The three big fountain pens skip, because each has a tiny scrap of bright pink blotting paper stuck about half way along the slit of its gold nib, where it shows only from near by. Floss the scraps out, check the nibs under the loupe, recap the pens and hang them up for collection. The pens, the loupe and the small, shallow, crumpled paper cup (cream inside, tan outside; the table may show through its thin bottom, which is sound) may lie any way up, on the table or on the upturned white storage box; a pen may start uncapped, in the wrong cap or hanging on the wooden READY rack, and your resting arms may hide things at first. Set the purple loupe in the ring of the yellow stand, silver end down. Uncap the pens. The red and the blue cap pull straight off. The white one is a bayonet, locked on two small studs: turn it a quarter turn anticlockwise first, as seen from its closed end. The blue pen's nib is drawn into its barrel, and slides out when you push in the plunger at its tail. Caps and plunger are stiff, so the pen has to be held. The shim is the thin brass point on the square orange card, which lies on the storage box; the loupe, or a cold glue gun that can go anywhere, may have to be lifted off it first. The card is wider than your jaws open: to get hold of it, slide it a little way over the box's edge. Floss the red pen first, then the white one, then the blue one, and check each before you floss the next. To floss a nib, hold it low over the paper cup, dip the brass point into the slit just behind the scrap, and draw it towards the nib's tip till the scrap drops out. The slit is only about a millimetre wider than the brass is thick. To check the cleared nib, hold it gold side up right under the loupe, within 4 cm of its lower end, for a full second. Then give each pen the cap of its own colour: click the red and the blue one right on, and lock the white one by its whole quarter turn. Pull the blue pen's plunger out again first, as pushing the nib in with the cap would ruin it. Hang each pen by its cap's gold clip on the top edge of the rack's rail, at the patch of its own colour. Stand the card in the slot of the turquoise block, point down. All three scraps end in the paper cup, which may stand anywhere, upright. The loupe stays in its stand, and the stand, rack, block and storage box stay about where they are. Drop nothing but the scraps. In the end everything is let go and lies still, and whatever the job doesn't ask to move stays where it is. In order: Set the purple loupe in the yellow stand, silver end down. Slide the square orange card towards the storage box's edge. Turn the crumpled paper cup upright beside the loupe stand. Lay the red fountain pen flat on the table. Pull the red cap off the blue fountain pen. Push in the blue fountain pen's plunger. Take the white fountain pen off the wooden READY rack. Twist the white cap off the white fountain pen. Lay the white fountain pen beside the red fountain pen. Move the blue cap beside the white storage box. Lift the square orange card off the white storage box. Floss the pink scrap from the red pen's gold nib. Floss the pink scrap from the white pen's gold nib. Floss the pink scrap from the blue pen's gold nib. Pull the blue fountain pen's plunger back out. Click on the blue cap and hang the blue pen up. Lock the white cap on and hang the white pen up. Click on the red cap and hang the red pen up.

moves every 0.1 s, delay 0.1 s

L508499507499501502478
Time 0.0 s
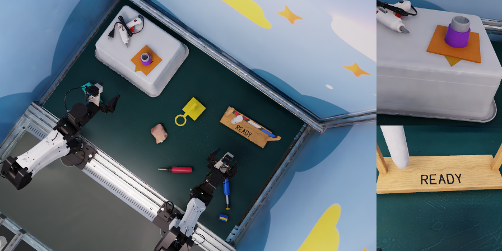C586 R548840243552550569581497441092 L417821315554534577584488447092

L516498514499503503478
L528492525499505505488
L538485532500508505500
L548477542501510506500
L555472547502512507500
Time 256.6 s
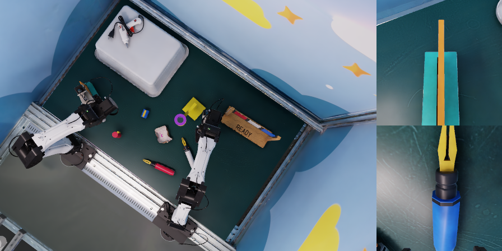C586 R523852263499600494600501499048 L388840308461573556584503554004

L501503499499500499524
L501503498499500499524
L501503498499500499518
L502502498
L502502499
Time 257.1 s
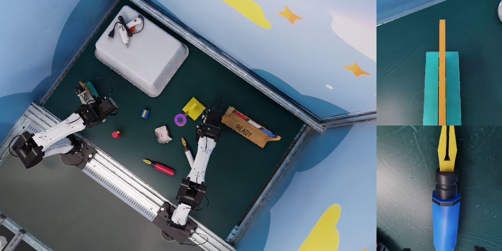C586 R523852263499600494600501499048 L388840308460572556584504554026

L502502499
L502502499
L502502499
L502502498
L502501498
L501501499
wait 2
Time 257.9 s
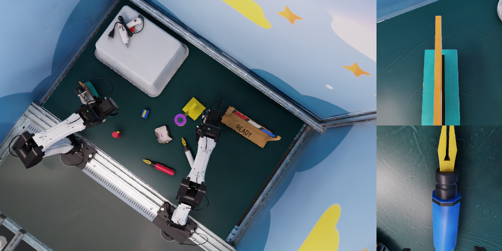C586 R523852263499600494600501499048 L388841308461573556584503554026

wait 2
R500505500 L501496497
R501510499 L503493494
R501522498500501500500 L508484488
R501534496 L510476484
R501539495 L512469481
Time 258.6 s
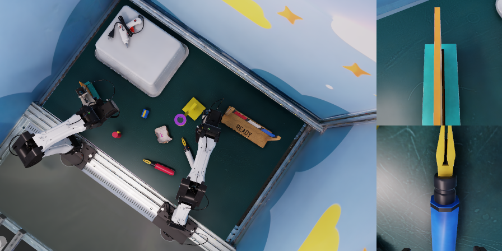C586 R523855264499600495600501499048 L390839306462574556585503553026

R501537498 L509468479
R501527500 L508462479499497501526
R501519501 L508456481499497501526
R501511500 L514455482498501498515
R500508499 L518459482497504496500
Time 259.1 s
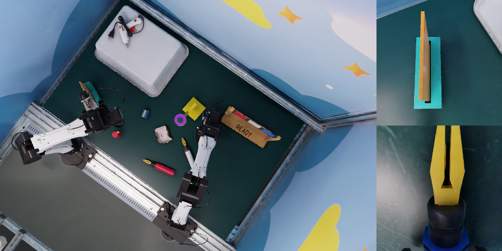C586 R523865263499600494600501498048 L399826300466574558586499551051

R499508496 L532467478494512490500
R499507495 L547472475493519484500
R498507494 L559476472491525478500
R498507494 L567476472491528474500
R499506494 L570477473492528472500
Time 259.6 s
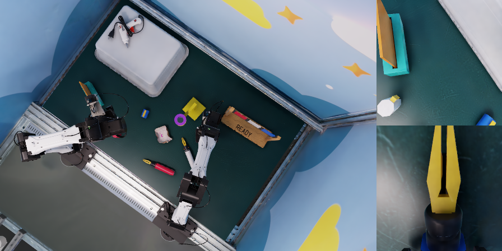C586 R523866264499600495600501498048 L416815291491582557593486534052

R499504497 L572478474493527472500
R500503498 L560484479495521478500
R500503498 L548488484497515483500
R500503498500500501460 L532490491499509489500
R500503498500500501460 L521492495500505493500
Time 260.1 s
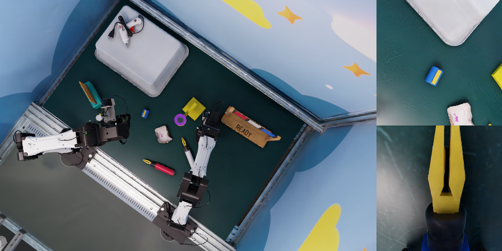C586 R523866263499600495600500498039 L435812283525584548593465513052

R499503497499500501471 L513492498500503495500
R498503497499500501475 L510491499501503495500
R498503497499500501475 L509491500501502496500
R498502497499500501475 L508491500501502496500
R498503497 L506492500501502496500
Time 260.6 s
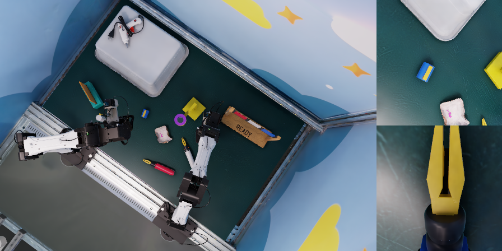C586 R524866263500600495600500498026 L438812282528584547592463511052

R498503497 L505494500501501497500
R498503497 L503496500
R498503497 L501497500
R498503497 L500497500
R498503497
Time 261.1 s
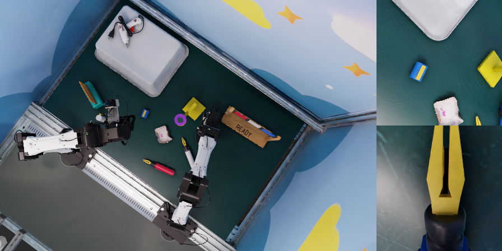C586 R524866263500600495600500498026 L440810282531583547591460510052

R498503497
R498503497
R498503497
R498502497
R498502497
R498503497
R498503497
R498503497
R498496497 L506499493500502498500
R498488497 L513498485501504496500
R495473497500504503490 L529496470502508491500
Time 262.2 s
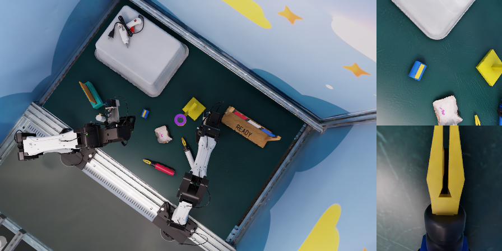C586 R524866263500600495600500498026 L441810281532583546591460508052

R492458497501508505490 L542494460504510486500
R482444498503521512490 L552494454504511483500
R475433501507532518490 L557496453505511482500
R462424499506546526490 L563497450505512480500
R453417497505556533490 L568495445505513478500
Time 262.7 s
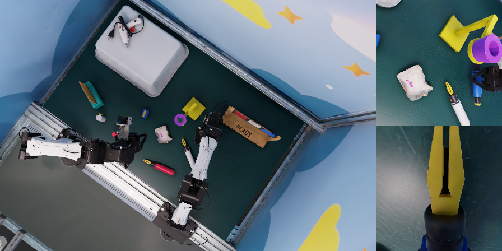C586 R518857260483598495595515472026 L458807259556572540582444487052

R450418498501558536490 L557496455504510481500
R449422497498556538490 L545498468504507485500
R449429495492551539490 L528498487503503490500
R449433493489548541490 L516498497502501493500
R458441496490539535490 L509501500502500497500
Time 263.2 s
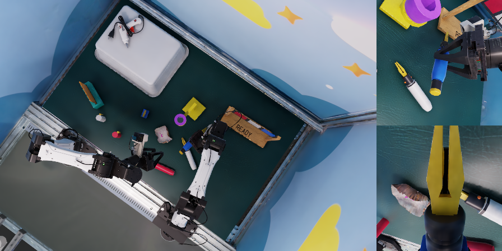C586 R503837259450586512551540424026 L473805246571561535570432477052

R466447497492531529490 L506505501
R478457500497519519490 L505507501
R486467501500511511490 L505507501
R491474500502505506490 L504508501
R494477499504503504490 L502508501
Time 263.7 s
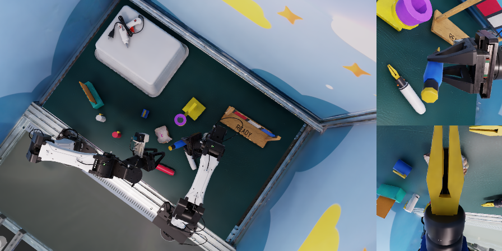C586 R494827258434572521513538409026 L474804246573559536568430477052

R494478499505502502490 L500506501
R495478499505501502490 L500503501
R496480500505500501490
R497486500504500500490
R499492502
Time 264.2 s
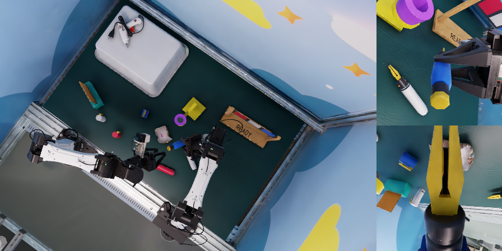C586 R493823257432570524510540409026 L475806246572559536568431476052

R500496503
R501498503
R501499502
hold
hold
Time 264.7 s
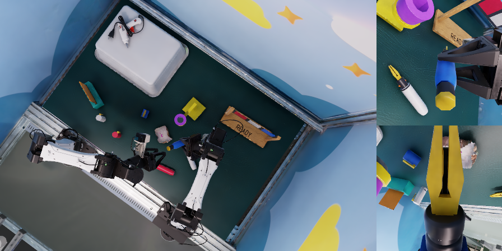C586 R493821258433570525510542410026 L475806246572559536568431476052

hold
L501501500
L503501500500501499500
L508502502
L513503503499501498500
L519505505499501498500
L522508507498502497500
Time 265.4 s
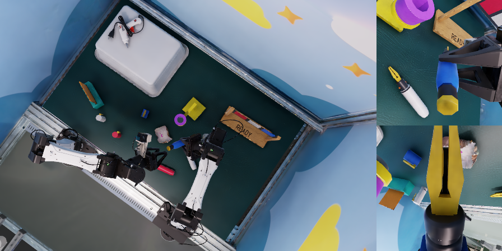C586 R493821258433570525510542410026 L477808247572559537569432475052

L522506505498502497500
L520504503498503497500
L514501500498503497500
L510497498498503497500
L507494498498502497500
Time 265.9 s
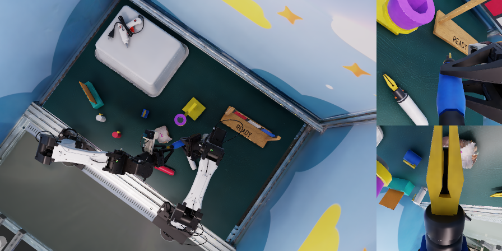C586 R493821258433570525510542410026 L482813250572559537569431475052

L505495498498502498500
L504496498
L504496498
L504496499
L503496499
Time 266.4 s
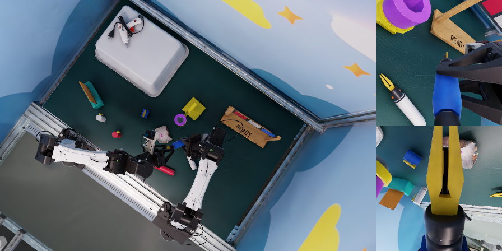C586 R493821258433570525510542410026 L483812250573558536568431475052

L503496499499501499460
L502496498500500499460
L502496499500500499466
L500498500500500500482
L500498500500500500482
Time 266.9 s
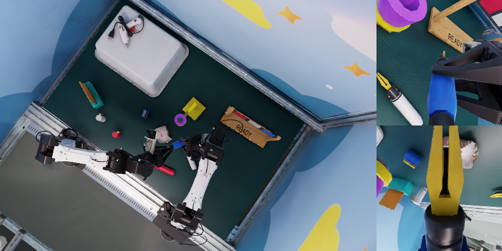C586 R493821258433570525510542410026 L484812250574558534567430475019

L500498500500500500482
L500498500
hold
hold
hold
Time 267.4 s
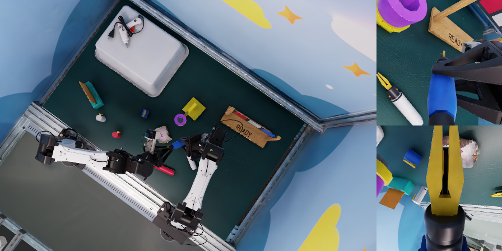C586 R493821258433569525510542410026 L484812250574558534567430475019

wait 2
L499497499
R501502500 L498496498
R502503500 L495493497
R503503500 L493491496500500498490
R503504500 L489488495
R504504500 L485485494
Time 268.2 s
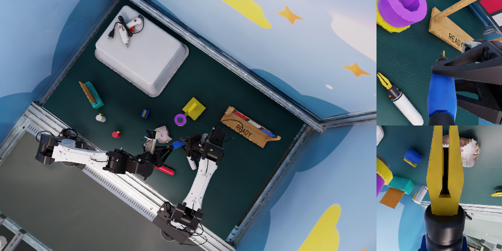C586 R493821258432569525510542410026 L484811249573559534567430475019

R504504500 L481482492
R504505501 L477479491
R505505502 L475477491
R506505503 L475476492
R506505503 L479479493
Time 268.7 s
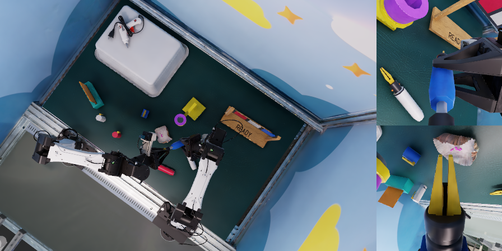C586 R492821257432569524510542410026 L480809247573559535567430476019

R505505503 L482481494
R505506502 L486485496
R504505502 L489487497
R503504502 L490489499
R501502501 L491490500
